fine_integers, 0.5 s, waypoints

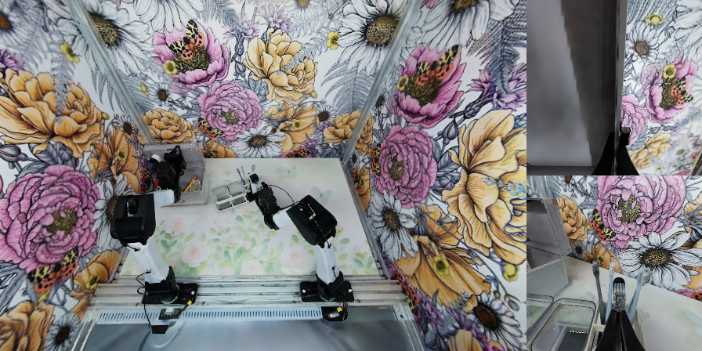R 444 -2 164, 91 42 -5, 42 -90 10, 6. L 551 339 281, 98 6 18, -18 -1 98, 3. Camera -149 -51 902, 65 -1 -76, -1 -100 0
44426,-180,16401,-20461,-5570,-19985,638,55100,33869,28073,10466,11102,13372,276

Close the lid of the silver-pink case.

44304,-545,15009,-20667,-5634,-19867,0,52141,33720,27131,9153,9700,14018,0
